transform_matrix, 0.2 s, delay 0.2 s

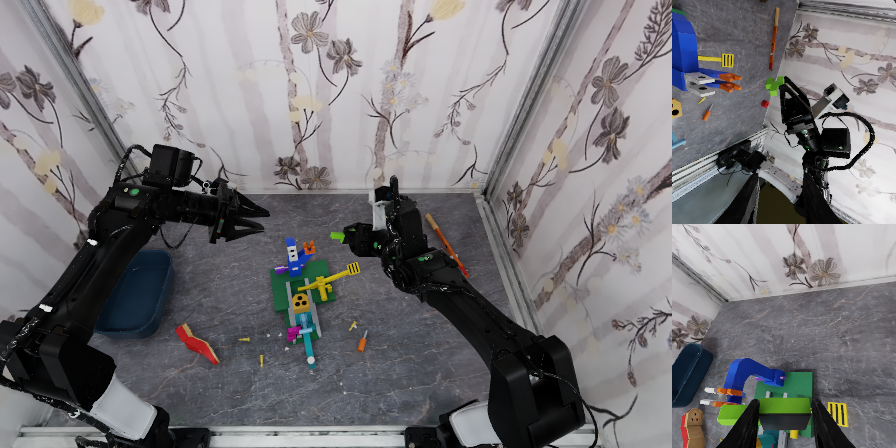R 393 -107 244, 70 53 -48, 31 -83 -46, 35. L 342 88 345, 16 -87 -46, 31 -40 86, 29. Camera -128 -65 903, 64 0 -77, 0 -100 0
right matrix: 0.644 0.311 0.699 0.393 -0.176 -0.829 0.530 -0.107 0.745 -0.465 -0.479 0.244; gripper: 0.035
left matrix: 0.936 0.311 0.164 0.342 0.284 -0.395 -0.873 0.088 -0.207 0.864 -0.458 0.345; gripper: 0.029

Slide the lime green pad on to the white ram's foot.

right matrix: 0.506 0.502 0.701 0.391 -0.210 -0.716 0.665 -0.050 0.836 -0.484 -0.257 0.305; gripper: 0.000
left matrix: 0.936 0.310 0.164 0.342 0.284 -0.395 -0.874 0.088 -0.206 0.865 -0.458 0.346; gripper: 0.028
